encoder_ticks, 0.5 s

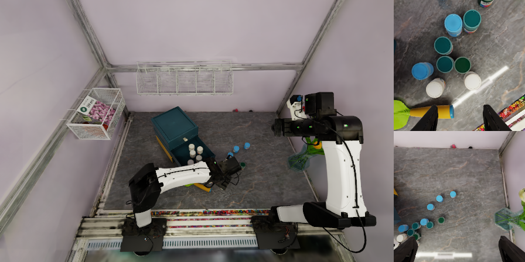R joints 2 78 115 -87 2 0, 287 -301 390, 64 0 -77, 0 -100 0, 89. L joints -67 102 80 -48 -11 -28, 186 -59 116, 28 -23 -93, -62 -79 0, 53. Camera -126 70 891, 62 -2 -78, -2 -100 1
2069,2939,3353,1062,2071,2043,89,1282,3214,2958,1500,1918,1733,53

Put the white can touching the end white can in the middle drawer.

2069,2939,3353,1062,2071,2043,89,1235,3287,2944,1591,1844,1611,54
